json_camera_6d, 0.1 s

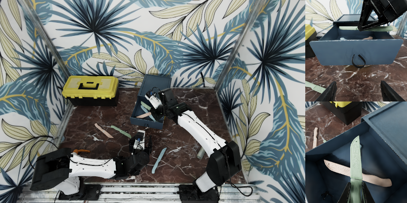R 0 47 831, -49 5 87, 71 -55 43, 16. L -47 182 788, 20 -63 75, 98 17 -11, 68. Camera 920, 1 -61 -79
{"right": {"position": [0.000, 0.047, 0.831], "rotation": [-0.504, -0.831, -0.235, 0.714, -0.554, 0.429], "gripper": 0.016}, "left": {"position": [-0.047, 0.182, 0.788], "rotation": [0.059, -0.758, -0.650, 0.978, 0.174, -0.114], "gripper": 0.068}}

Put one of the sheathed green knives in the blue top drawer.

{"right": {"position": [-0.006, 0.025, 0.812], "rotation": [-0.461, -0.832, -0.309, 0.713, -0.554, 0.429], "gripper": 0.000}, "left": {"position": [-0.046, 0.181, 0.786], "rotation": [0.054, -0.758, -0.650, 0.978, 0.173, -0.119], "gripper": 0.069}}
